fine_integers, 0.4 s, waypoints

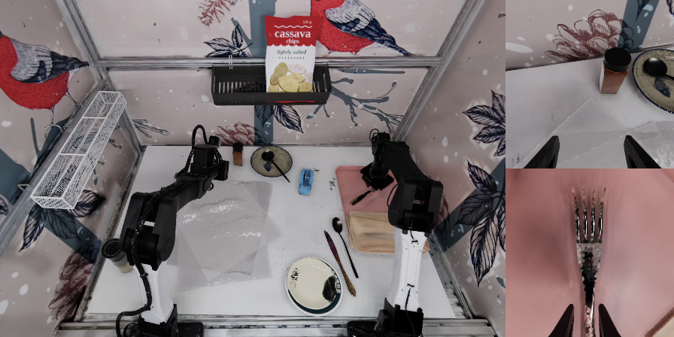R 493 -403 36, 9 -15 -98, -85 -53 0, 25. L 537 189 127, 80 -16 -58, -20 -98 0, 62. Camera -120 63 887, 64 0 -77, -1 -100 0
49290,-40301,3564,26611,-14843,2349,2480,53722,18917,12662,27007,-2740,13864,6199

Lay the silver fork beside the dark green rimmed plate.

49009,-40334,1798,26607,-14904,2058,0,53723,18915,12675,26988,-2737,13892,6206
